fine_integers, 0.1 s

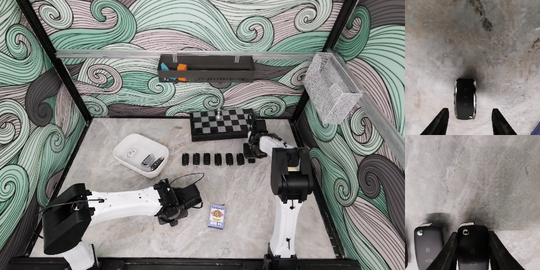R 488 -293 27, 40 1 -91, 2 -100 0, 33. L 190 47 57, 28 6 -96, 33 -94 3, 50. Camera -127 -63 887, 65 0 -76, 1 -100 0
48768,-29347,2685,-30729,-388,-6486,3277,18998,4676,5742,-30480,-5233,-4587,4964

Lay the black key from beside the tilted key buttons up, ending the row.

48719,-29609,1901,-30714,-52,-6404,0,18879,5325,5545,-29987,-5314,-4603,4994
